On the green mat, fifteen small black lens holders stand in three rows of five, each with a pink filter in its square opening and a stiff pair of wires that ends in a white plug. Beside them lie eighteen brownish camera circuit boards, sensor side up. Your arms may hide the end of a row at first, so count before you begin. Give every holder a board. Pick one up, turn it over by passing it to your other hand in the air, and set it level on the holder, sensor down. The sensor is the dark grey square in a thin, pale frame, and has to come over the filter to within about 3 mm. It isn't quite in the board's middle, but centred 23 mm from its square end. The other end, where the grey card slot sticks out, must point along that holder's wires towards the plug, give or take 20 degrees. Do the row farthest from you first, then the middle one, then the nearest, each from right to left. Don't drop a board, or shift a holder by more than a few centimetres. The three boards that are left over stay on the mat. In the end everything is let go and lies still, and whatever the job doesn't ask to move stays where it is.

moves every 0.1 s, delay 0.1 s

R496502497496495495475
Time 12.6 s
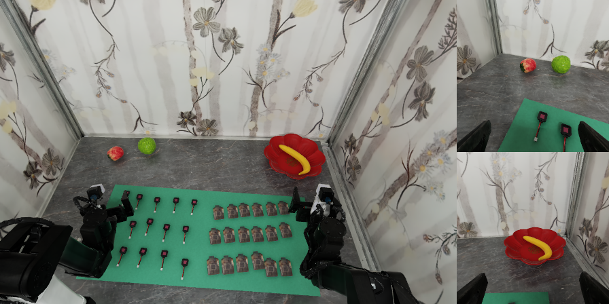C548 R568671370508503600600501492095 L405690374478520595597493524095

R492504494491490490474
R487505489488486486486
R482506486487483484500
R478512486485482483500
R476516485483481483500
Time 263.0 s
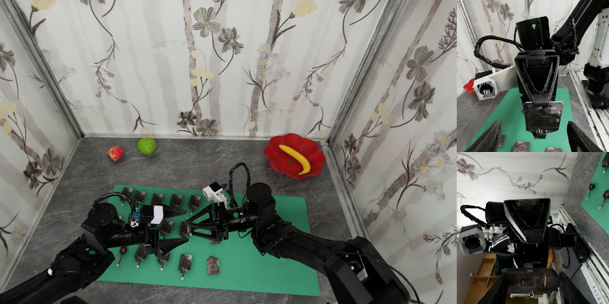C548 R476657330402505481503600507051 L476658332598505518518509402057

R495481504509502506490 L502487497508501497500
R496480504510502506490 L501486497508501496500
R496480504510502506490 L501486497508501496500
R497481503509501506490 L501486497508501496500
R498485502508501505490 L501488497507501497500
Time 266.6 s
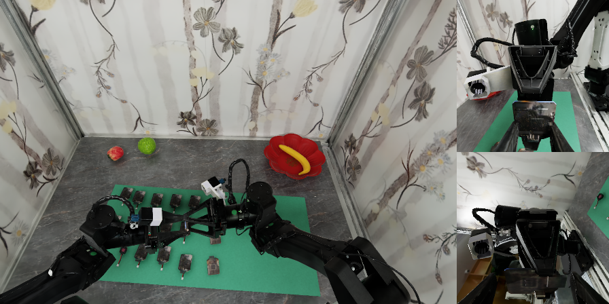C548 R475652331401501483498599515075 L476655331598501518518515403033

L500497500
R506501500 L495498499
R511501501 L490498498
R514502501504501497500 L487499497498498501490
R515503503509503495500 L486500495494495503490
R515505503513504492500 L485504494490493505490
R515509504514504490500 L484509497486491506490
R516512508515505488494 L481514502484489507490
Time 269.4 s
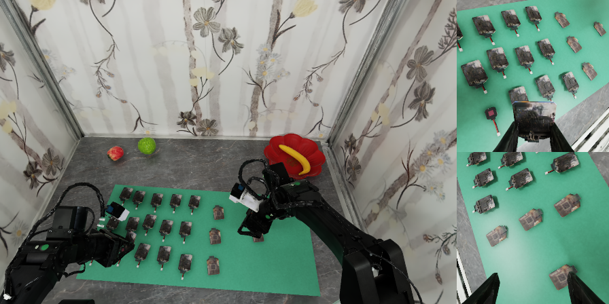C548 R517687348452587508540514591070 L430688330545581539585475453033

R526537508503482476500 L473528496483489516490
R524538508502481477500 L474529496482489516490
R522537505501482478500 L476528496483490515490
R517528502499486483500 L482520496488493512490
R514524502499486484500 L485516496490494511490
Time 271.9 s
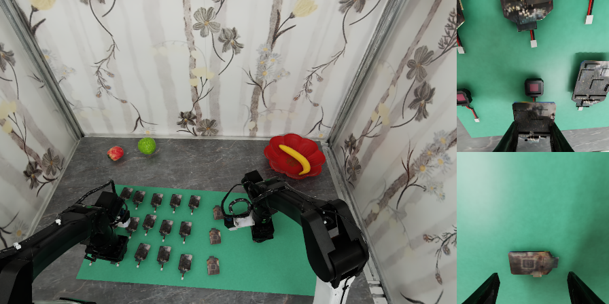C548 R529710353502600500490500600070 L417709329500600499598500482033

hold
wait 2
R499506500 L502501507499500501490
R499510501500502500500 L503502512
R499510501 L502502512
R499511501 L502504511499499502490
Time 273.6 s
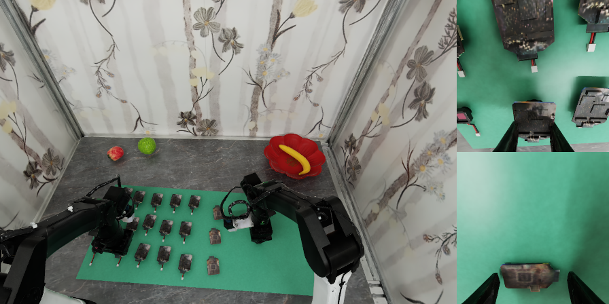C548 R529715354502600500491500600070 L418712335498600498598501483033

R501505498 L500508496
R501505497 L499507495
R501504498 L499507495
R500502499 L499507495
L500506496
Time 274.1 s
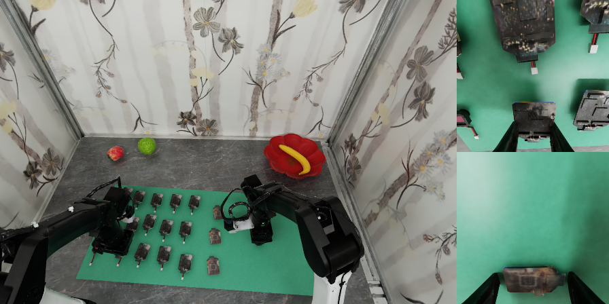C548 R530716353502600500492501600070 L418713334498600497598501483033

L500503498
hold
hold
hold
R500500499499500500473 L500500500499500500521
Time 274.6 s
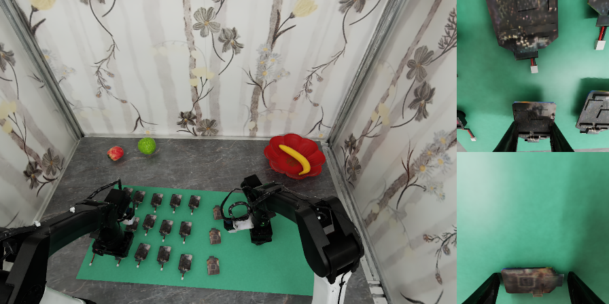C548 R529716353502600500492500600070 L418714334498600497599501483033

R500500499499500500473 L500500500499500500521
R500500499499500500486 L500500500499500500515
R500500500500500500492
R500500500500500500492
R500500500500500500492
L500499502
L500498502
R500493500 L500491502
R500486500 L501484502
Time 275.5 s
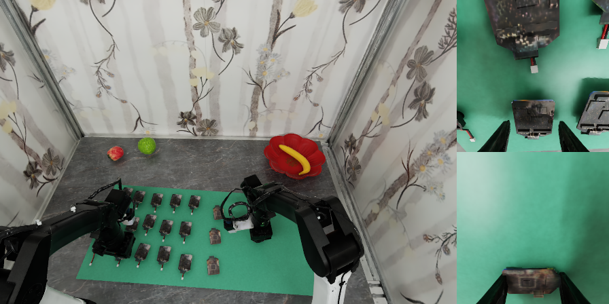C548 R529716353502600500492500600051 L418714334498600496599501483053

R500474500 L501474501
R500463501 L500466499
R497461503502506507490 L501467497506502495500
R496461502503512512490 L503472495511504491500
R492462498503518516490 L508476493514507487530
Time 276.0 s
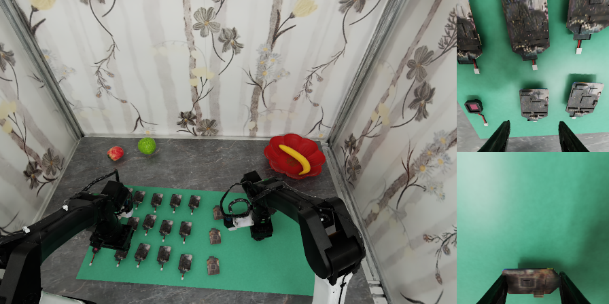C548 R529710352500600498495502600051 L418703336500600504598500482053

R490462497502521519490 L512479492514508485530
R485462493501522520490 L518479493514510483516
R482463490499521521490 L523478495515511483500
R479463489497521522490 L526477496516512482500
R477463490497521523490 L528477498517512482500
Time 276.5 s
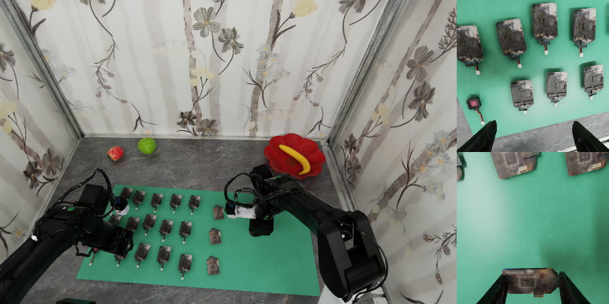C548 R524699351480598502519502598051 L423694334519596522595488473082

R476463490496521524490 L529477499518513482500
R475462489495520525490 L530476501519513482500
R474461490494519526490 L531475503520514483500
R473461491494518526490 L532474504521514483500
R472461493494518527490 L534473504521515483500
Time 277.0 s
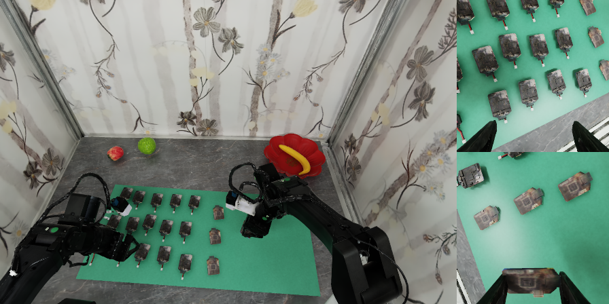C548 R516689345458591501540517590051 L431686332539585536588477459082

R471460494494517527490 L534472504522516483500
R469459494493515528490 L535471504522517483500
R468458495493514528490 L535470504523517483500
R468457494492513529490 L536469504524518483500
R467456494492512529490 L536467504524518484500
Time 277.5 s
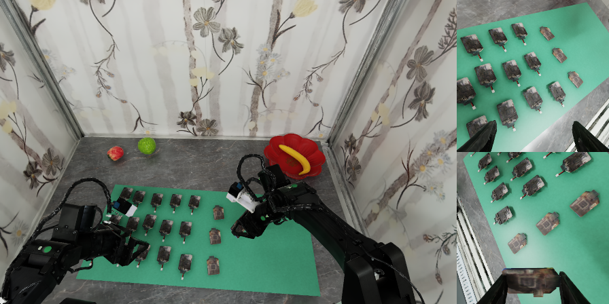C548 R509681342437578502552539576051 L441679332559568544576472441082

R466454493492509530490 L535466504525517484500
R465453493491508530490 L535464504525517484500
R466453493490507530490 L534464503525517484500
R466452492490506530490 L534462503526517484500
R467450492490504530490 L534461502527518484500
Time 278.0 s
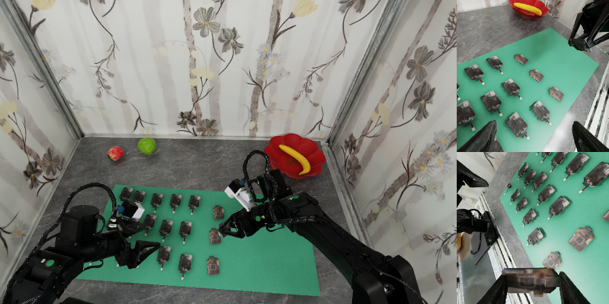C548 R498673338419559500548565558051 L452672332576548544560477423082

R467448492490502530490 L534461501527518484500
R468447493489501529490 L534459500527518485500
R468446492489500529490 L534459499528518485500
R470447492489498529490 L531460499528518485500
R472447491489497528490 L529462498529517485500
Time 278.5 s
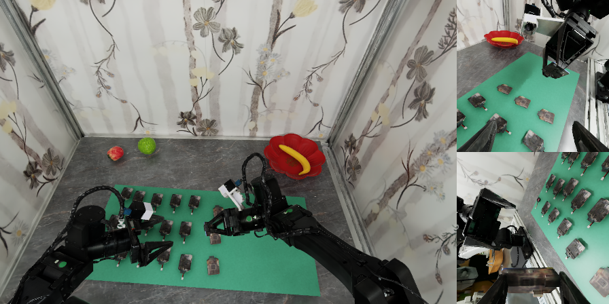C548 R487666334407536495532588536051 L464665332589528537541487410082

R476449493489495527490 L525463497529517485500
R480454494489493525490 L521464494529517486500
R486462497494494520490 L514467494526514488500
R490467496495494518490 L511470492525513489500
R492467495497493518490 L509472490525514489500
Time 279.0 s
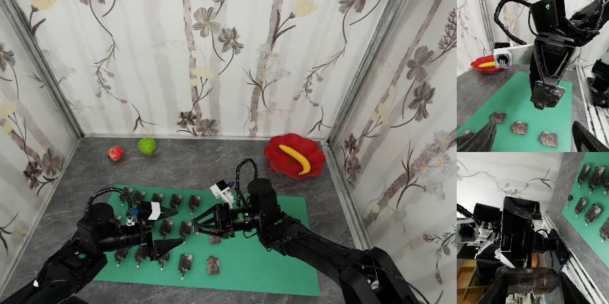C548 R480659333402514488512598515051 L471660333596512527527500404082

R493471495500494515490 L509478491521511492500
R494474495504496512490 L508481491517508494500
R495473494508497510490 L507481491515505495500
R495475495510498509490 L506484493513504496500
R495479496510498507490 L506487495511503496500
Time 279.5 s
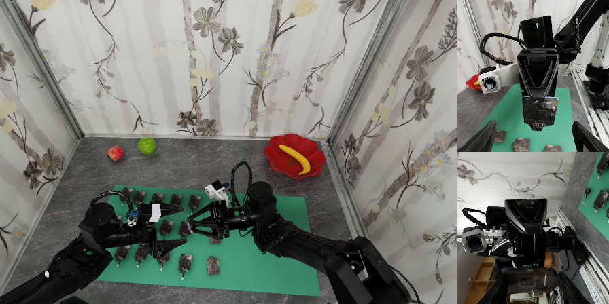C548 R477657332401505484504600507051 L474658332598506520519508402082

R495481498510499506490 L505487497510502497500
R496482499510500506490 L505486497510502497473
R496481501510500506490 L503486498510501496473
R497481502510500506490 L502485499510501496486
R498481503510501507490 L501484499510501496500
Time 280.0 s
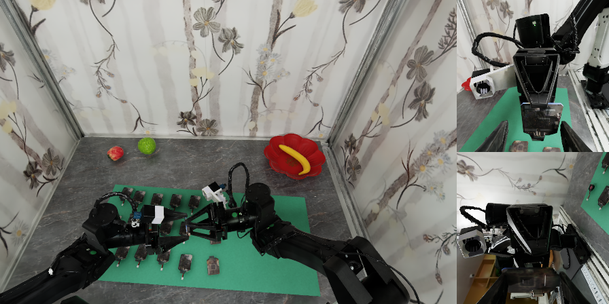C548 R476657330402505482504600507051 L476659332598506518518508402056

R498481503510501507490 L501484498510501496500
R498480502510501507490 L501484498510501496500
R498481502509500506490 L501484498510501497500
R499484502508500505490 L501487498509501497500
R500488502506500504490 L500489498507500498500
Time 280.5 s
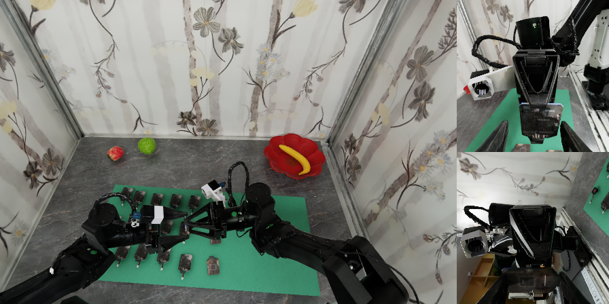C548 R475654331402502482500599512051 L476657332598503518517512402056

R500494500504500502490 L500491498505500498500
R501498500 L500494499503500499500
L500497500
hold
hold
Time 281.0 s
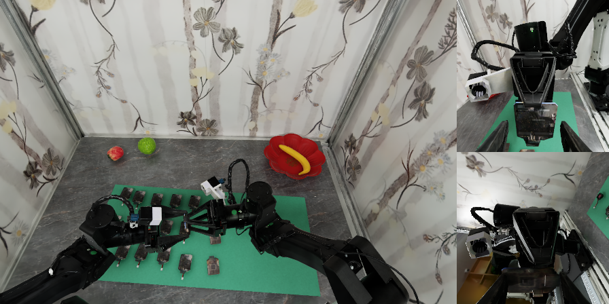C548 R475652331402501482498599516051 L476655331598501518517516403056

hold
L500500500499500500468
L500500500499500500468
L500500500499500500483
L500500501499500500492
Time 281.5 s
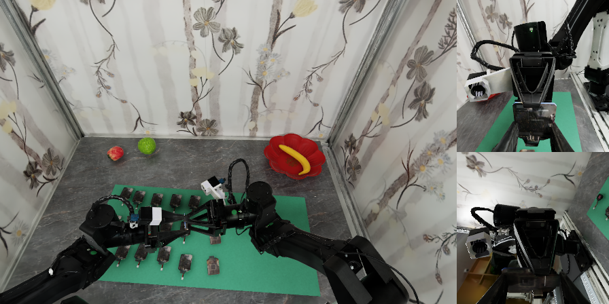C548 R475652331402501483498599516051 L476655331598501517517516403033

L500500501500500500492
L500500501500500500492
L500499500
L500500500
L500500500
hold
R500500499499500500525
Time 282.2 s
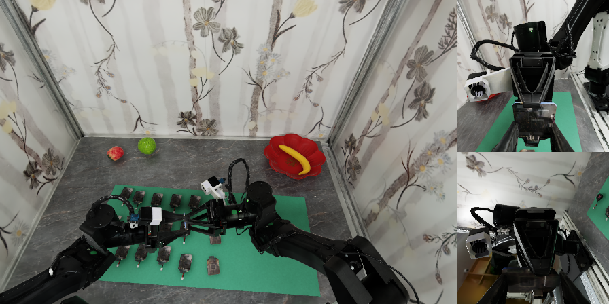C548 R475652331402501483499599516051 L476655331598501517517516403033

R500500500499500500525 L499500500
R500500500499500500516
hold
hold
hold
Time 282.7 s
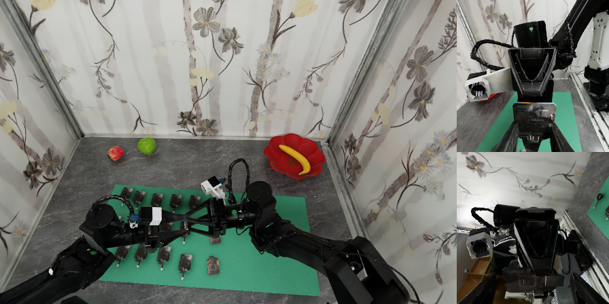C548 R475652331402501483499599516075 L476655331598501517517516403033

R505500501 L495500499
R511500502 L490500498
R512500501500501500500 L483502497495494503490
R513501502500503500500 L479507496489488506490
R513505502499504499500 L472516496484484509490
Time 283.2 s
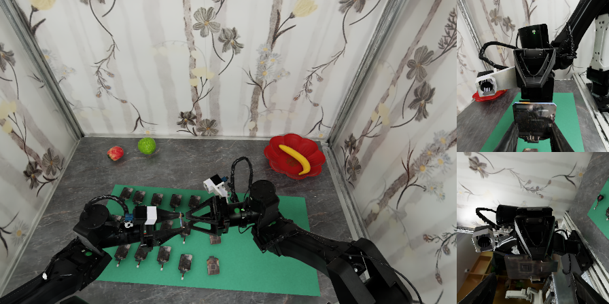C548 R477650332401500484497598517075 L472651330598500522521518404033

R513509503498504499500 L467526501479480511490
R514510506498504498500 L461536506476478513490
R515510508498504498500 L459540506474478513490
R515508509498504499500 L457542504475479513490
R514509509498504499500 L458542501475480513490
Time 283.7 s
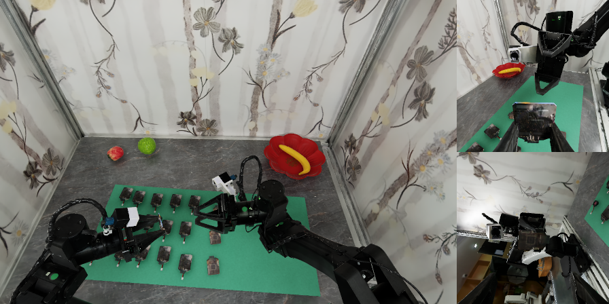C548 R482649335401500489498598517075 L457654330588515546546506411033

R513510509498504499500 L458544499475482513490
R513508509499504499500 L459542496476483513490
R513507510499504499500 L460541494476484513490
R513507510499504499500 L462539491477485512490
R512508510499504499500 L462539491477486512490
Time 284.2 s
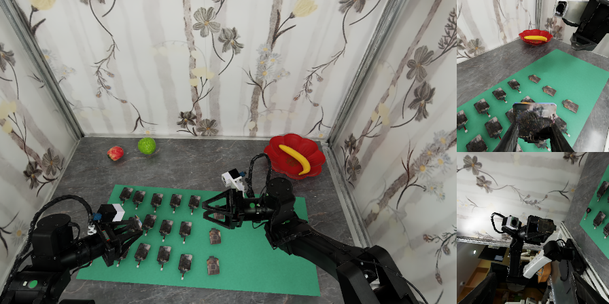C548 R487650339400500495500599517075 L440665333568540562569495428033

R511508511499504499500 L462541492476486512490
R511508512499504499500 L463541491476487511490
R510508512499504499500 L464540490477487511490
R510508513499504499500 L464538490477488511490
R509508514499504499500 L464536491477488512490
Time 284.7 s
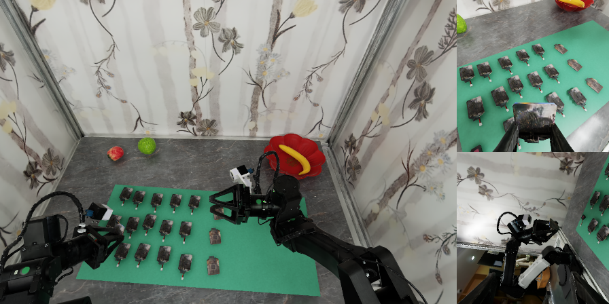C548 R491650344400501501501599517075 L424677333546564562584490447033

R509508516499504499500 L464536492476488511490
R508508517499504499500 L464537491476488511490
R508508518499504499500 L464537491476488511490
R507508519499504499500 L464537491476488511490
R507508519499504499500 L464536492476489511490
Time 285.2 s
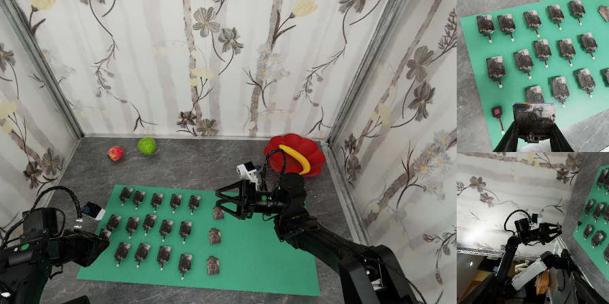C548 R495650349400501506502599517075 L410689332526584547593491464033

R507508519499504499500 L466535492477489511490
R505509515499503500500 L474525494483492508490
R504509513499503500500 L478522495485492508490
R503508512499503500500 L481519495486492507490
R504507512499503500500 L483520495485492506490
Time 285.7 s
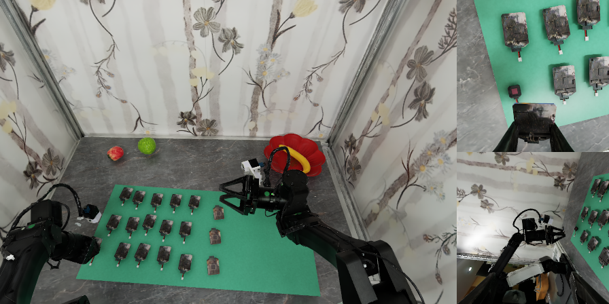C548 R497650352400501510502599516075 L400699331512595528597495475033

R503506511 L489517493487493504490
R503506511499503499500 L492515493487494503490
R502505510500503499500 L495513493487494503490
R502506511500503499500 L496514492485495502490
R502507511500504499500 L497514491485495502490
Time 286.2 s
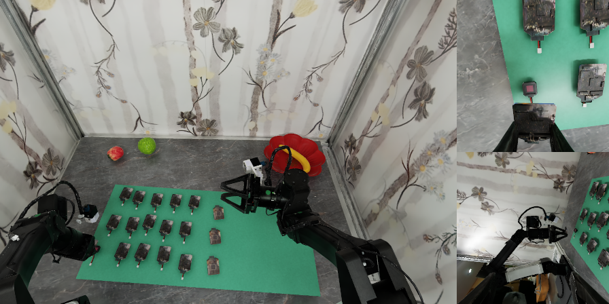C548 R498650354401500511502599516075 L396704332505599516598498481033

R502508511499504499500 L498512490487495502490
R503508511499505499500 L500513488487495502490
R503508511499505499500 L501513487486495502490
R503509511499505499500 L501512487487495501490
R502509510499504499500 L501509487489496500490
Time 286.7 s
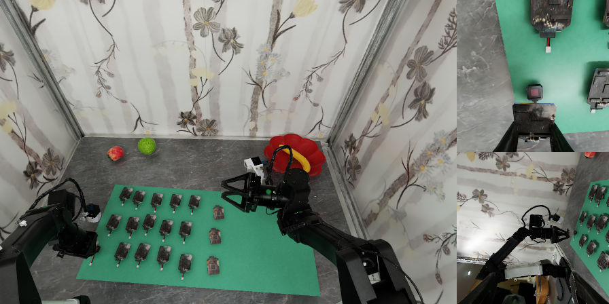C548 R498650355401500513503599516075 L395707333501600506599500485033

R502509508499504499500 L501507486491497500490
R502508508499503499500 L503505486492498499490
R502509507499503499500 L504506485492498499490
R502509507 L504506485492498498490
R501508506 L504506485492498498490
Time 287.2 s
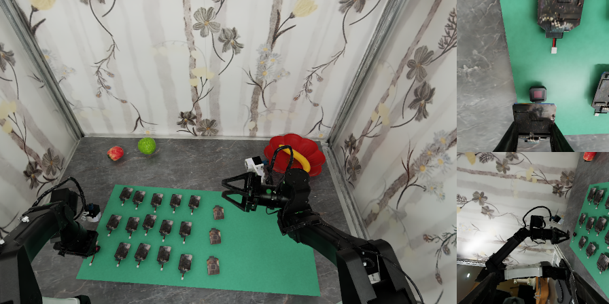C548 R498650356401500515503599516075 L394708333500600505599501487033

R501508504 L504505486493499498490
R500505502 L503503489495499499490
R500503501 L502502492496500499490
R500503500 L501502494
R500502499 L501502496
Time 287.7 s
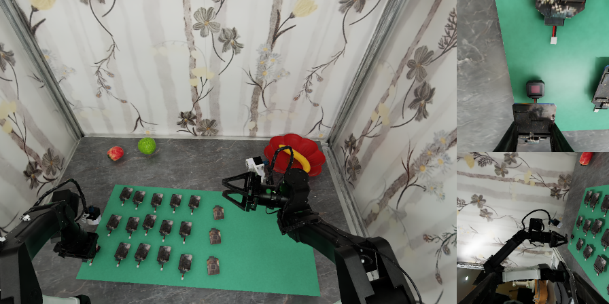C548 R498652357401501517504599515075 L395709330501600500599499488033

L501501498
hold
hold
L501502506499500501490
L502503512497499501490
L501503512
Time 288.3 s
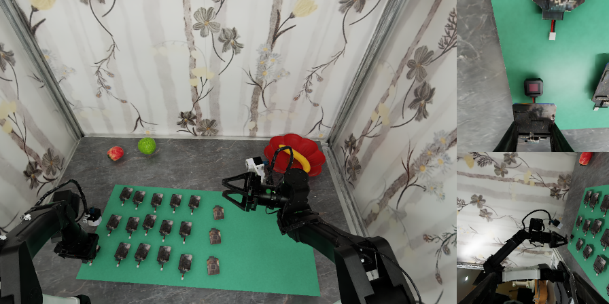C548 R498652357401501517504599515075 L396710330501600496599499487033

L499501516499498501490
L499500515500498502490
L499501514
L499503511
L498504509
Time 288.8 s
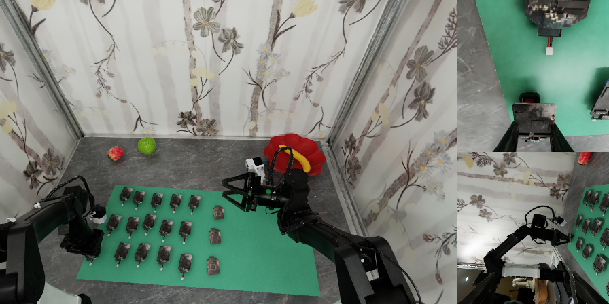C548 R499652357401501517504599515075 L396711333500600492599499488033

L497503508
L498504507
L498505506
L499506505
L499507503
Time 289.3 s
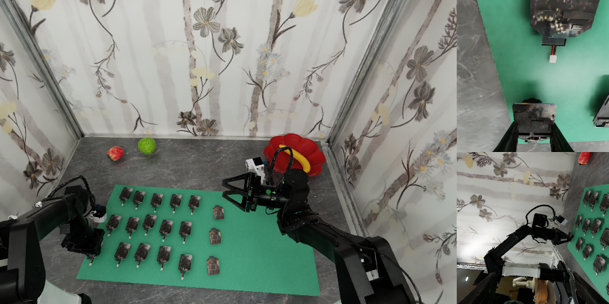C548 R499652357401501517504599515075 L396713334500600494599499488033

L499505502
L499504501
L500503501
L500503501
L500503500
L500502500
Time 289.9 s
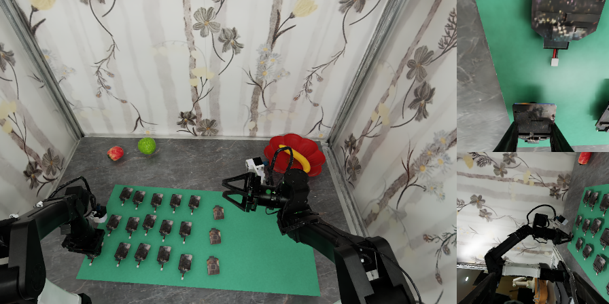C548 R499652357401501517504599515075 L396714334500600494599500489033

hold
hold
hold
hold
hold
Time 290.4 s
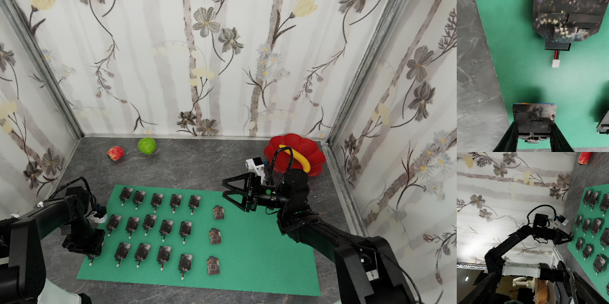C548 R499652357401501517504599515075 L396714334499600494599500489033

L500500500
L501499501
hold
hold
L499499502
L499499502
L499499502
L499499502
L499499503
L499499502
L499499502
L499499502
L500499502
L500499502
L500499502
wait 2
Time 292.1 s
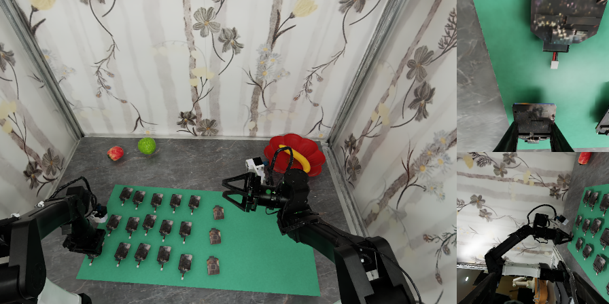C548 R499652357401501517504599515075 L396714335499600494599500489033

hold
hold
L500500500499500500521
L500500500499500500521
L500500500499500500515
hold
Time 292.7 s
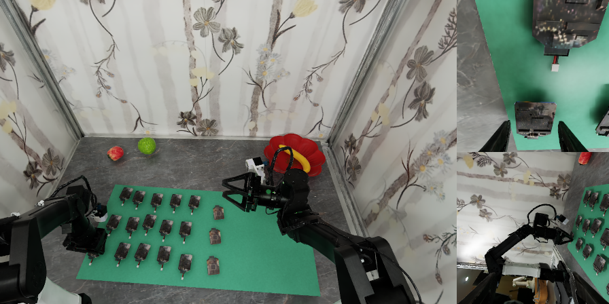C548 R499652357401501517504599515075 L396714335499600494599500489052

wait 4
L500493498
L500486499
L500475499
L501467498
L495460496
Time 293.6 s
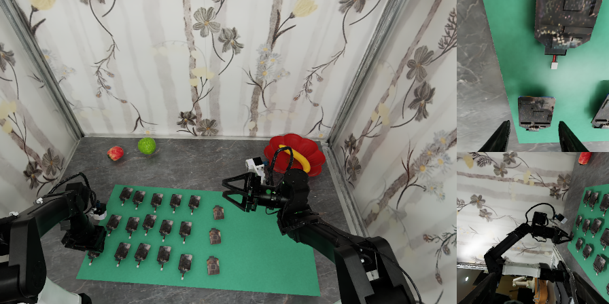C548 R499652357401501517504599515075 L396709337499600493599500489052

L489457494
L478461493
L470466491
L476477489
L485487490498503499500
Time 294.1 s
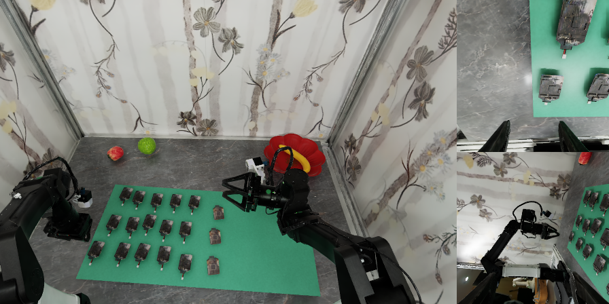C548 R499652357401501517504599515075 L387694338498600496600502492052

L493494491497504498500
L493496493498503499500
L493495497
L495497497
L497498498
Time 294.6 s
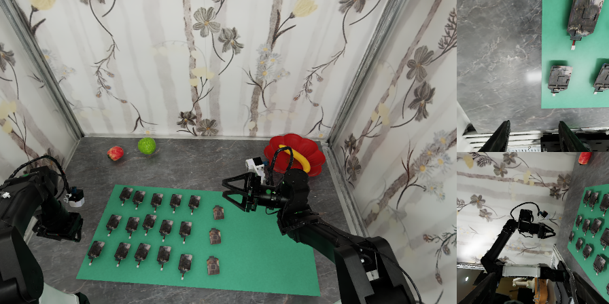C548 R499652357401501517504599515075 L384692337499600494600501490052

L498499497
L498500498
L498500498
L498500498
L499500498
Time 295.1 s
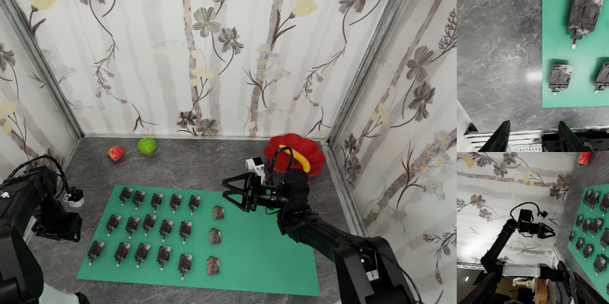C548 R499652357401501517504599515075 L384692336499600494599500490052

L499500499
hold
hold
hold
hold
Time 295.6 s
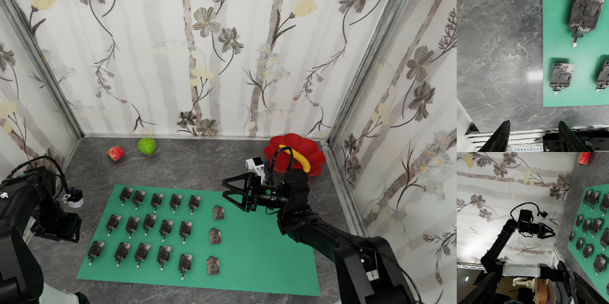C548 R499652357401501517504599515075 L384692336499600494599500489052

hold
hold
hold
hold
hold
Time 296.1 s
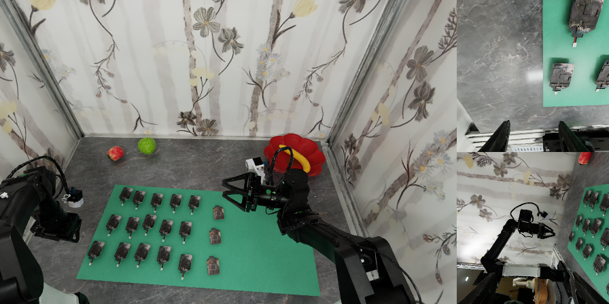C548 R499652357401501517504599515075 L384692336499600494599500489052

hold
hold
hold
hold
hold
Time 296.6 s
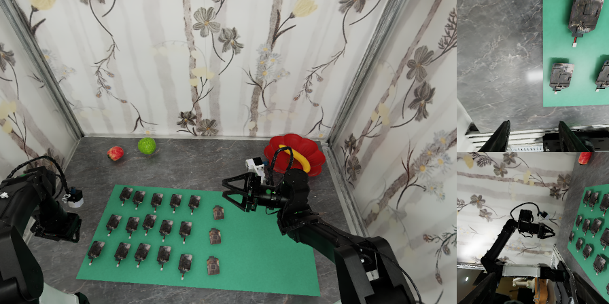C548 R499652357401501517504599515075 L384692336499600494599500489052

done
